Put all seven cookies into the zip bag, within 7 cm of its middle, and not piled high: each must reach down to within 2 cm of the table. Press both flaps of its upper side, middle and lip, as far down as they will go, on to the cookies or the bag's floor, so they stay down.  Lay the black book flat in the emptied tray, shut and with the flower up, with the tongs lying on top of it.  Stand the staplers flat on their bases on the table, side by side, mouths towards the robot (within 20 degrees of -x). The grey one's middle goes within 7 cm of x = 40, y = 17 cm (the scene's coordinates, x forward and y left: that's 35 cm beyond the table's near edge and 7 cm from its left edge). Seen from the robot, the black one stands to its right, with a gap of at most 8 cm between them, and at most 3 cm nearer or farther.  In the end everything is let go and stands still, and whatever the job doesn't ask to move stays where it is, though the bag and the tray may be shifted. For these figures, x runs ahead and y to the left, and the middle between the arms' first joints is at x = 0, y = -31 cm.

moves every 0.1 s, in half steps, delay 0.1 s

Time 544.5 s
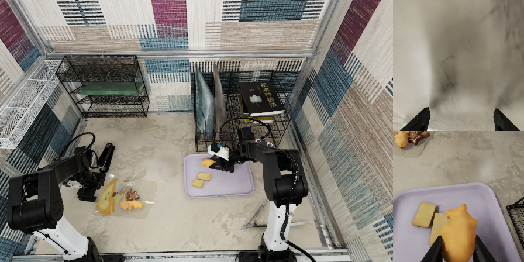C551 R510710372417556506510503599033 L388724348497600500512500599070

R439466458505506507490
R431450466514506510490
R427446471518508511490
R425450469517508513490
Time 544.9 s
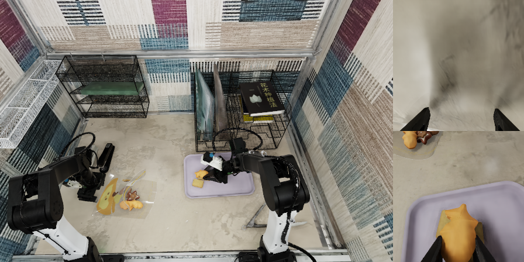C551 R501713361418557505511508599033 L388724348497600500512500599070

R443450486516508511490
R441450489517508513490
R436450485519508513490
R425452467517506513490
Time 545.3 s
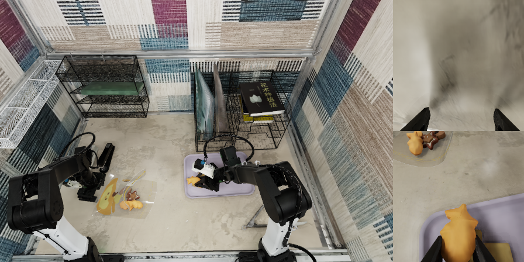C551 R491714352418557507514508599033 L388724348497600500512500599070

R439450479517506513490
R440446485517508515490
R436446484519510517490
R425448471517510517490
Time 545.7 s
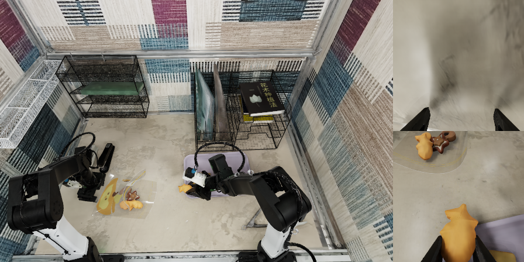C551 R484715346419558509516508598033 L388724348497600500512500599070

R435446480517506517490
R437442487518510519490
R435442490518510519490
R433446480515508517490
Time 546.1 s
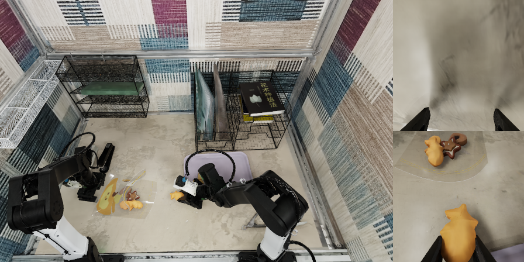C551 R476716339419557511518506598033 L388724348497600500512500599070

R437448477514506518490
R457450496514508518490
R465464509511508516490
R469476518511506514490
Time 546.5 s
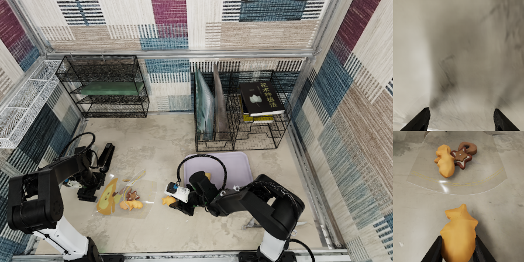C551 R470715335418555514520504598033 L388724348497600500512500599070

R468482514509502515490
R468476512509500515490
R466466514511498516490
R464460515514498518490
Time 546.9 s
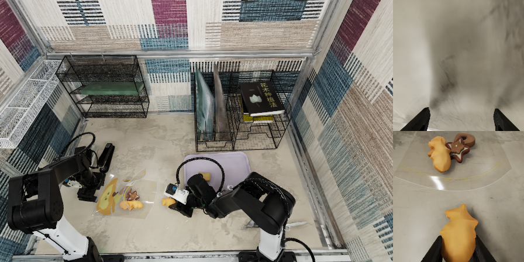C551 R469720335419557515522505598033 L388724348497600500512500599070

R462460515514498518490
R460458516514498518490
R461454518514498518490
R463448517514498518490
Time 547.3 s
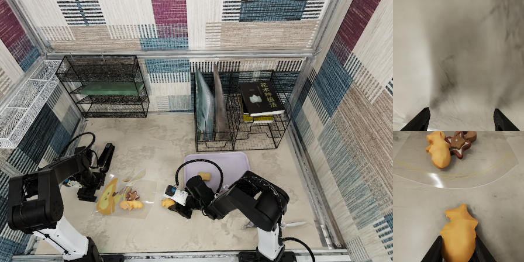C551 R468723335420558515522505598033 L388724348497600500512500599070

R464444517514498520490
R468444516512496518490
R470446514512496518490
R470448514511496516490
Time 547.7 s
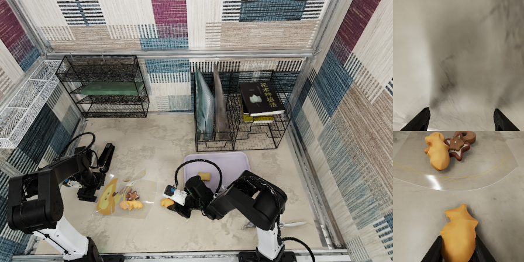C551 R467722335419557516522504597033 L388724348497600500512500599070

R472448513511496516490
R474452511509496517490
R480462504507496513490
R489474498504496509490
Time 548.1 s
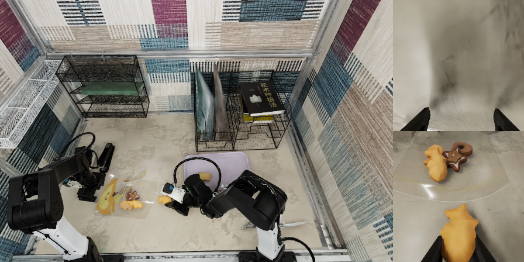C551 R464718337416552517521502598033 L388724348497600500512500599070

R493480497503498506490
R496486499
R498490500
hold
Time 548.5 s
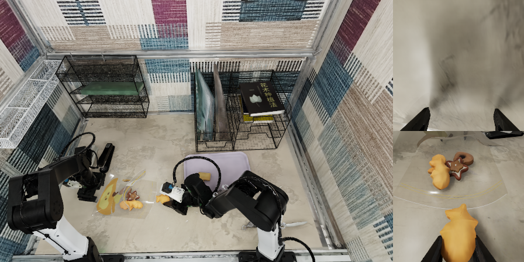C551 R463716337415549517520501598033 L388724348497600500512500599070

hold
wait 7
R482518512504500497490
R459532522509498494490
R442546529513498492490
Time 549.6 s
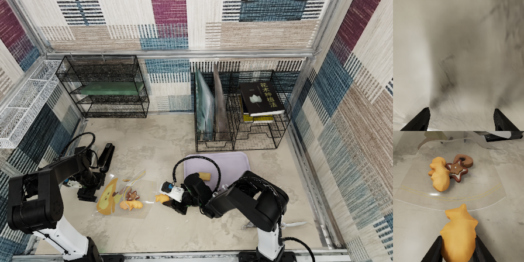C551 R461715338414548517520500598033 L388724348497600500512500599070

R440560527514498489490
R457554520512500490490
R467542518509502492490
R472530515507502495490
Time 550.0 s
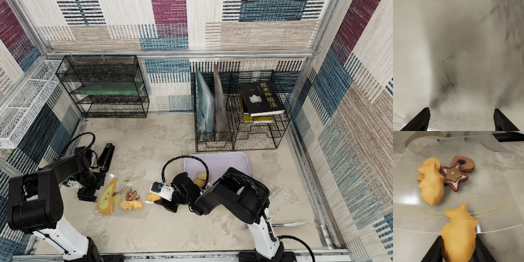C551 R451721342415550518518495598033 L388724348497600500512500599070

R472528513505502495490
R469530510503502495490
R469534508503502493490
R465536509500502492490
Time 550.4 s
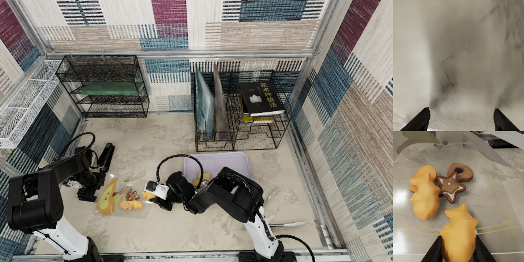C551 R446720343415548519518493598033 L388724348497600500512500599070

R461534509500502492490
R459536510498502490490
R459540508496504491490
R476546502496504489490
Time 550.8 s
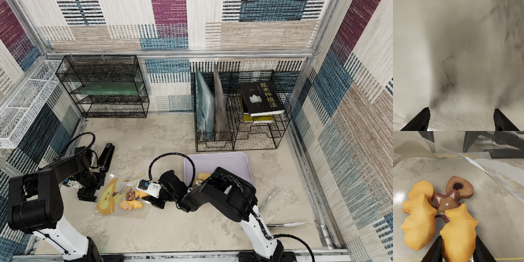C551 R438719345414546520518491598033 L388724348497600500512500599070

R494550499493504487490
R507552497493504487490
R509554496493504487490
R518540499496506489490
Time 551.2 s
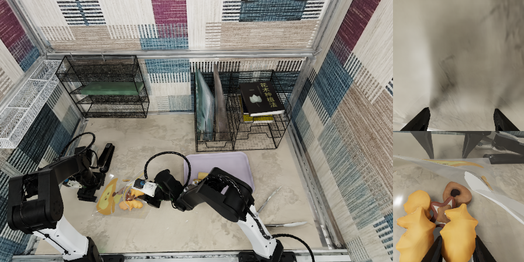C551 R435718346413546520518491598033 L388724348497600500512500599070

R528526499498508488490
R531522504507520495490
R535520512516532499490
R526518518518536501490
R511514526519534503490
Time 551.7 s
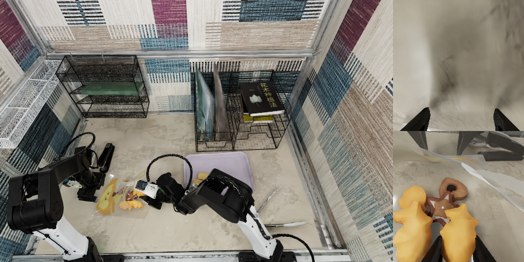C551 R438720346415544530527486595033 L388724348497600500512500599070

R494516534514526501490
R482524534508518500490
R482520526506512501490
R489510516504508501490
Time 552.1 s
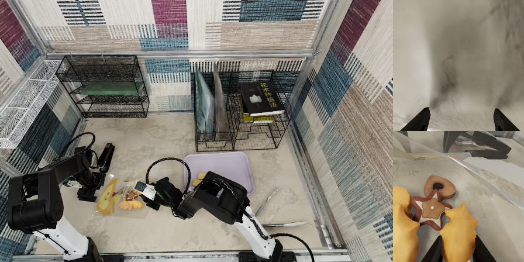C551 R436721350419542540535481592033 L388724348497600500512500599070

R497508507502504500514
R499508504502504500511
R499508504502504500510
R501508504
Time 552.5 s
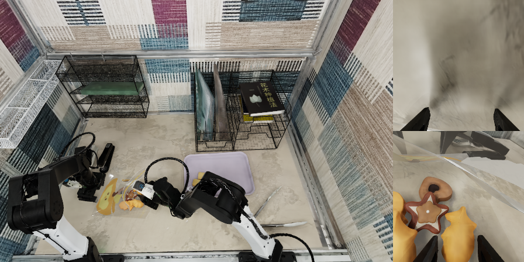C551 R435721350419542541536480591044 L388724348497600500512500599070

R501508504
R501508504
R520486496
R536464487
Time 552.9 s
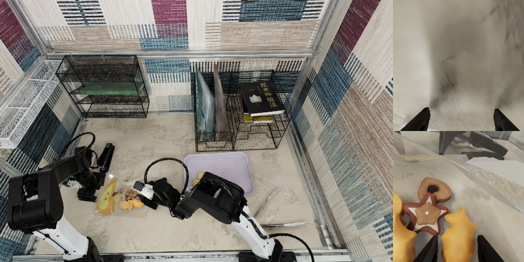C551 R435721350419541542537479591044 L388724348497600500512500599070

R563452476495498495500
R578440469493496493500
R580432469491494496500
R561450476493492497500
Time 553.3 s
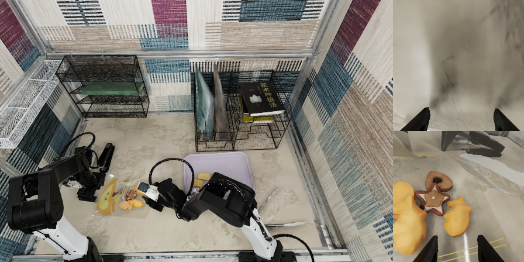C551 R444715346420544542537480591044 L388724348497600500512500599070

R566466473491490494500
R575478468488488488500
R590476461485488486500
R567472469490488492500
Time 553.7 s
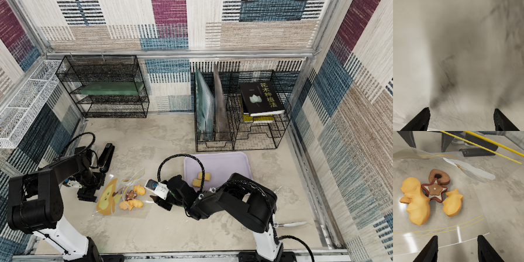C551 R456708344421548538535484592044 L388724348497600500512500599070

R568480483490488492500
R577498498488486488500
R597506506487486484500
R575502498490486488500
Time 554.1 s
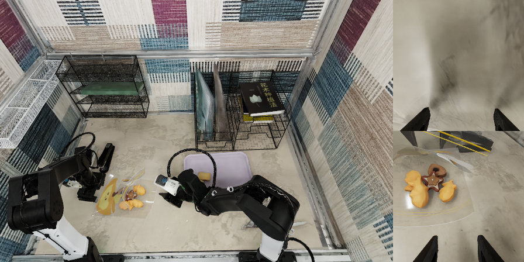C551 R467706348423552537535487593044 L388724348497600500512500599070

R568500491490482490500
R570504493488478490500
R582504503486478490500
R567500502488482492500
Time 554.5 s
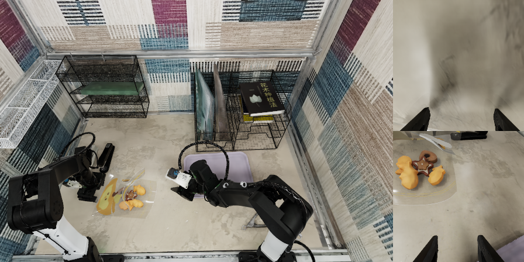C551 R477707352425557532532489594044 L388724348497600500512500599070

R558492497491480494500
R557484498491476496500
R569478508491478498500
R558478505494482499500
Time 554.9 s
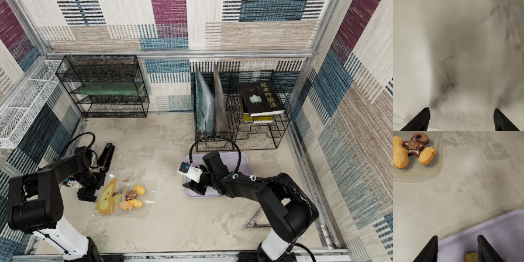C551 R490708358427563528530493595044 L388724348497600500512500599070

R554482496491480498505
R558484495489476498505
R570484505487478496500
R559490499487482498500
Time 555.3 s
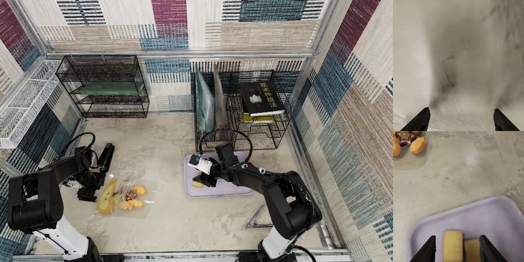C551 R498705364428564525527493596048 L388724348497600500512500599070

R550504485483480497500
R547508477481478497500
R552502486484480499500
R555496492484484501500
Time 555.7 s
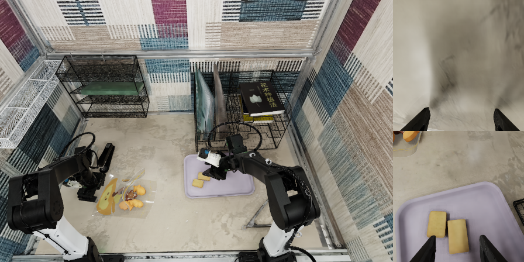C551 R507706368430568520523496597049 L388724348497600500512500599070

R539494482486484503500
R517506472487484505500
R502516467487486507500
R496522468489490506500
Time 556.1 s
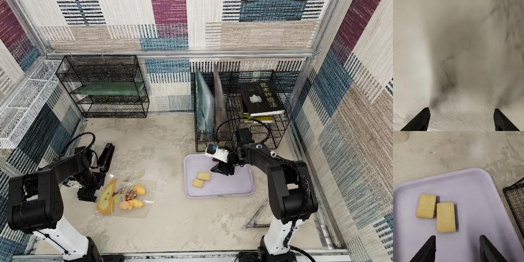C551 R513707370431571516520497598049 L388724348497600500512500599070

R495518472489492508500
R495514474491492508500
R495516474493494507500
R495518472492494510500
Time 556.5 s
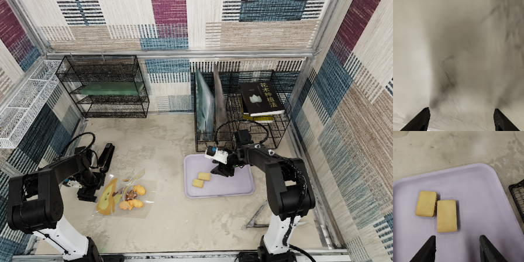C551 R513710371431571515519498598049 L388724348497600500512500599070

R495520472492494510500
R495516472491494508500
R497510472491494508500
R496502470491494508500
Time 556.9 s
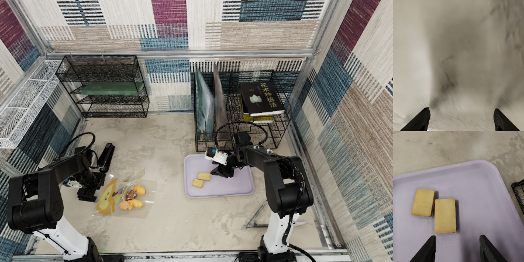C551 R513712371431571515519498598049 L388724348497600500512500599070

R496502470491494508500
R496502470491494508500
R496502470491494508500
R497500472491494508500
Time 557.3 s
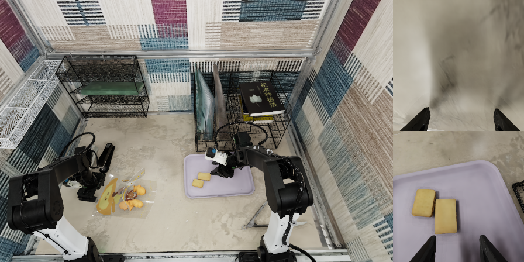C551 R513713370430570514518499598049 L388724348497600500512500599070

R498498478493496505500
R497496486494498503500
R500496492
R502496498
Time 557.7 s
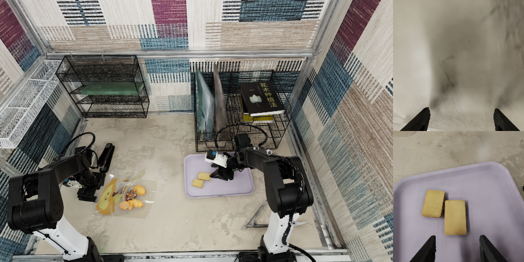C551 R512713367428569510516502599049 L388724348497600500512500599070

hold
R500496502
R500496502
R501496504
R501496504
R501496504
R501496504
R500496502
R500496502
hold
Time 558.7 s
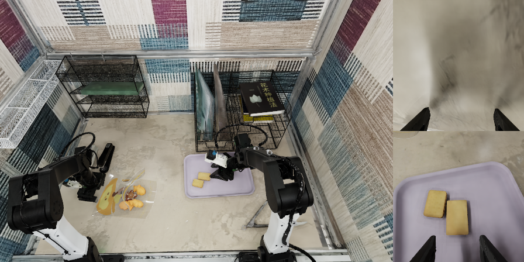C551 R512712367428569510516502599049 L388724348497600500512500599070

hold
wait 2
R494514501501500508500
R486526503503500516500
R480536504504500524500
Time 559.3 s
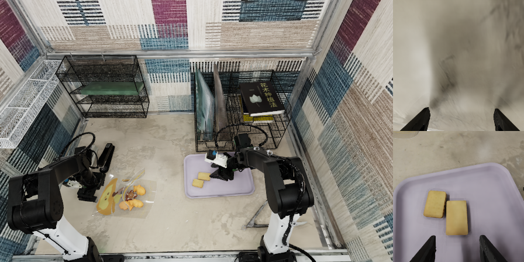C551 R511713366427568511516502599049 L388724348497600500512500599070

R475542509503500528500
R474550513504500530500
R474552515506500529500
R478546514506500523500
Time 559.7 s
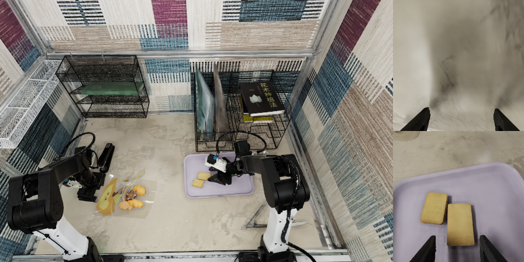C551 R509721366420559511516503599049 L388724348497600500512500599070

R484538513506500519500
R488522514507500513500
R492512510504498509500
R494512503499498506500
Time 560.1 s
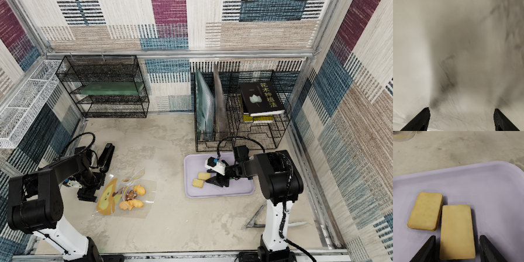C551 R507724368417554514516500599049 L388724348497600500512500599070

R496514499
R498514498497500505460
R498514498497500505460
R498512500498500502467
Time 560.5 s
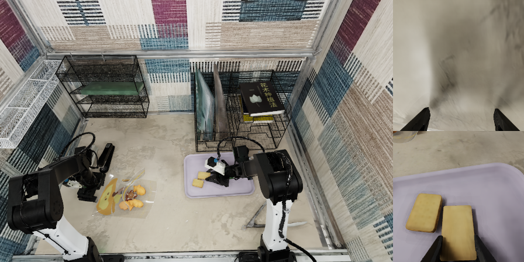C551 R507724368416552513516500599034 L388724348497600500512500599070

R502512498496500501467
R502512498496500499467
R504466497
R504420497497502494490
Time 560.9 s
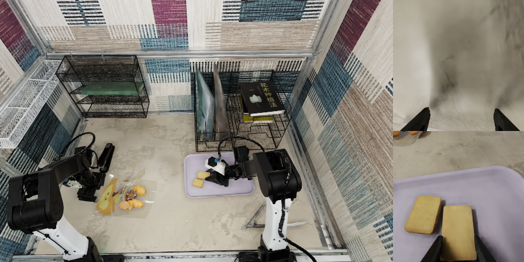C551 R506724368414550513515501599034 L388724348497600500512500599070

R480384492499502492490
R454358494504502491490
R433392480507502493490
R427442459501502496490
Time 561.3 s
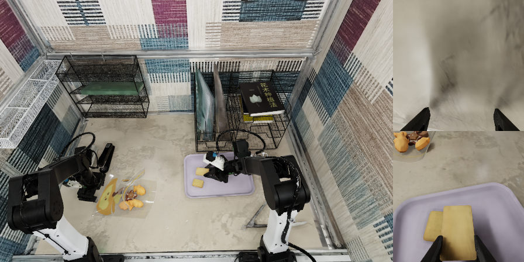C551 R501708366416553512515501599034 L388724348497600500512500599070

R435482445498506498490
R461494465500508500490
R457482476507510503490
R446468482515510505490
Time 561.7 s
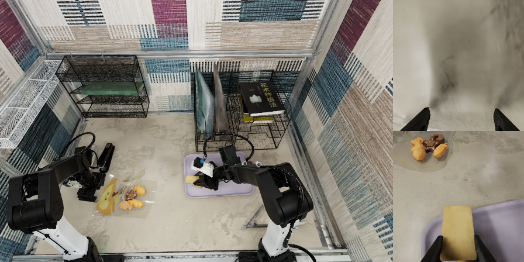C551 R493711356417556508515509598034 L388724348497600500512500599070

R433468468518508507490
R446464482518506509490
R449464487518508509490
R443464486518510511490
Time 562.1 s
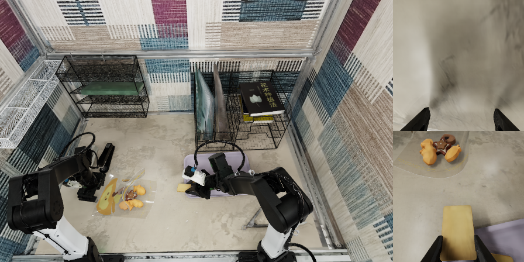C551 R485712348417556508515508599034 L388724348497600500512500599070

R431466470518508511490
R443464480516506511490
R445460488517510513490
R445460490517512513490
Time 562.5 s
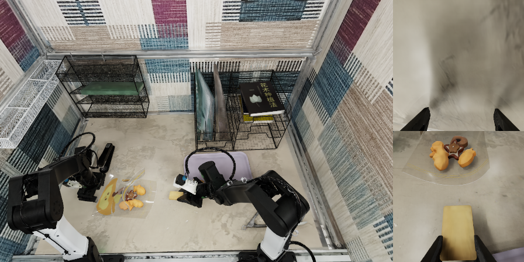C551 R476713340417555508515507599034 L388724348497600500512500599070

R441466480516510511490
R445468478514508512490
R464468501514510512490
R474484515512510510490
